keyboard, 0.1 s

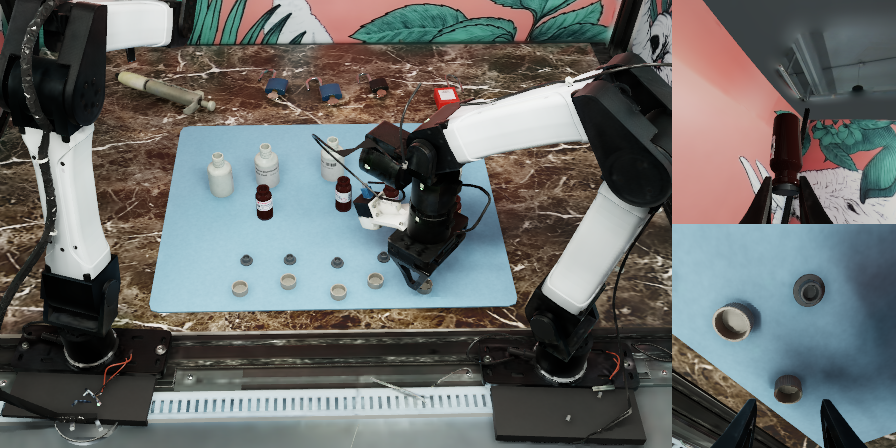R 125 823 701, 0 100 0, 62 0 78, 46. L -140 359 1020, 46 -75 47, 46 -25 -85, 19. Camera 862, 0 72 69, 100 0 0

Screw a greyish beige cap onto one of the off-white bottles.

L> a3 r5 s4 i1 l1 x19
